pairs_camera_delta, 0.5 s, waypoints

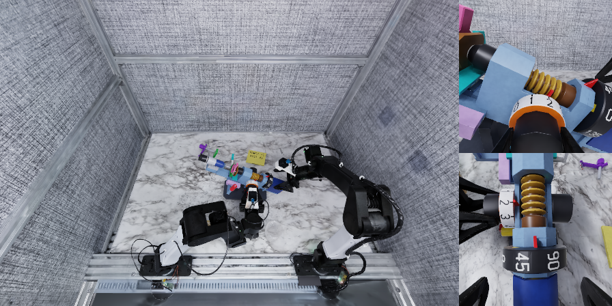R 213 115 859, -81 27 52, 14 -78 62, 85. L 99 166 842, 8 -78 62, 99 3 -10, 43. Camera 878, 0 -63 -78

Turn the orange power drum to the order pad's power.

R: position x=-12 y=+3 z=+5 rotation rx=+2.8 ry=-0.6 rz=-0.4 grip=+1 | L: grip=-15
